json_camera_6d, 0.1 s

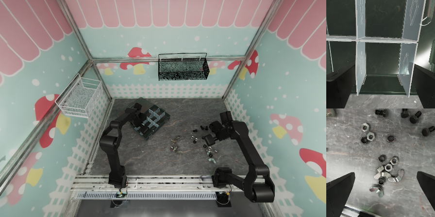R 328 195 783, -10 44 89, 92 -29 25, 86. L -180 158 967, 11 55 83, 75 50 -43, 64. Camera 895, 0 -64 -77
{"right": {"position": [0.328, 0.195, 0.783], "rotation": [-0.371, -0.851, 0.373, 0.923, -0.293, 0.249], "gripper": 0.086}, "left": {"position": [-0.180, 0.158, 0.967], "rotation": [0.651, -0.667, 0.362, 0.751, 0.499, -0.431], "gripper": 0.064}}

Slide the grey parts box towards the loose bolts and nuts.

{"right": {"position": [0.328, 0.195, 0.783], "rotation": [-0.371, -0.850, 0.373, 0.923, -0.293, 0.249], "gripper": 0.086}, "left": {"position": [-0.180, 0.158, 0.967], "rotation": [0.652, -0.665, 0.364, 0.751, 0.499, -0.432], "gripper": 0.056}}
